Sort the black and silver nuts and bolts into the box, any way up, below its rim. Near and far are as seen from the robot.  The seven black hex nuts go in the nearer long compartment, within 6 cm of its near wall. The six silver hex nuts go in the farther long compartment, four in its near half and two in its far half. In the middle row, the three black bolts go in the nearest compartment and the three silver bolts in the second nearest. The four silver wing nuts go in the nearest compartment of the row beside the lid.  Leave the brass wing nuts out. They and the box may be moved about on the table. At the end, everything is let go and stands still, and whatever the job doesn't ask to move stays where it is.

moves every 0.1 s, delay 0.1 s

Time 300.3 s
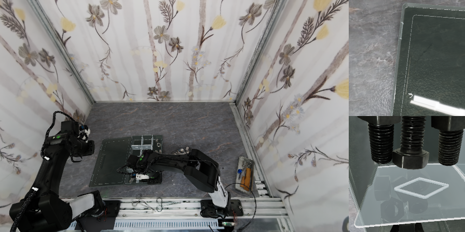C551 R480713316513599508496492600012 L392685342495595532599500516020

R497499501
R498499501
R497499501
R498499501
R498499501
R498499501
R498499501
R498499501
R498500501
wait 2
R499500501500500500514
R499500501500500500505
hold
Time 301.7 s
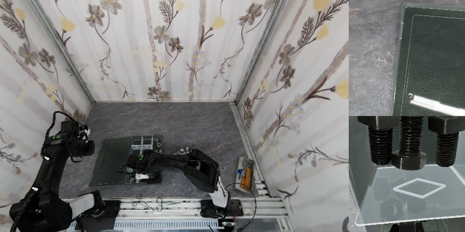C551 R479712317511599509496492600020 L392685342495595532599500516020

hold
R501502499
R501502499
R501502499
R499491499
R496481499
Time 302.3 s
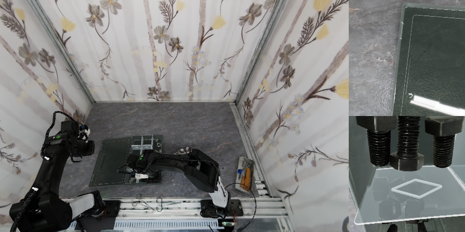C551 R479712317511599509496492600017 L392685342495595532599500516020

R497469499
R501464498
R511468502499502497500
R519472508499504498500
R526479518499507500500
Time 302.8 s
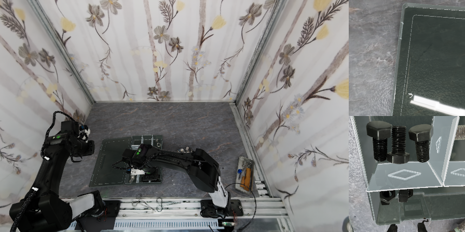C551 R477700319509599510498491600017 L392685342495595532599500516020

R529483525499509502500
R529490528499511504500
R530498527499511505500
R528505526499512506500
R524507527499512508500
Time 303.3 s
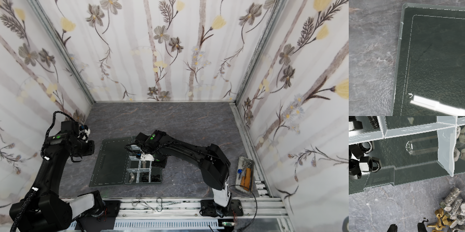C551 R489695332505600508516491598016 L392685342495595532599500516020

R520508529499512509500
R518509530500512510500
R517511529500512510500
R516512526499511509500
R508509517499507508500
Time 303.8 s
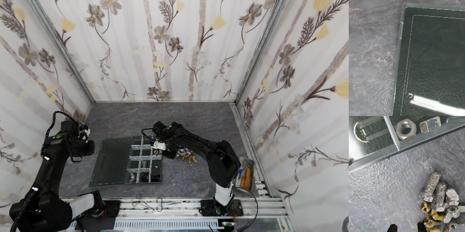C551 R500698344498600507537495593016 L392685342495595532599500516020

R505510514500505507500
R505511512500503506500
R506511511499503505500
R505508510500503504500
R503509507500502504500
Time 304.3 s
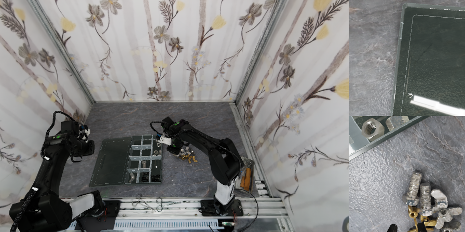C551 R504701351492599507545497589016 L392685342495595532599500516020

R501512503499501503500
R502513502499501503500
R501512503
R501513503499501502500
R501513503
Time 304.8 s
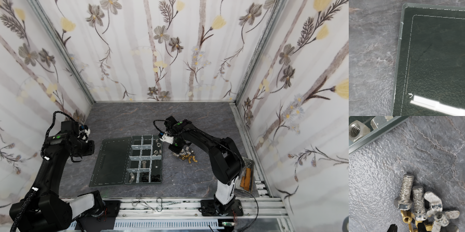C551 R505703352490599508548498588016 L392685342495595532599500516020

R502513502498501502500
R501513500
R500512499
R499511498
R499511497
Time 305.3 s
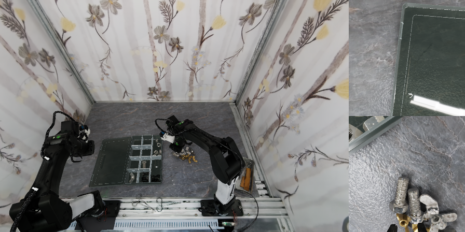C551 R505704354488599508550499587016 L392685342495595532599500516020

R500511497
R500511497
R500510497
R500508498
R500504499
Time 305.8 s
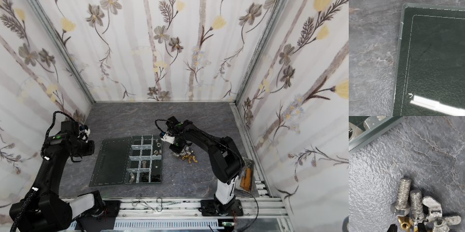C551 R505706353488599506549500587016 L392685342495595532599500516020

hold
hold
hold
R495509502500507499514
R488518505500515499514
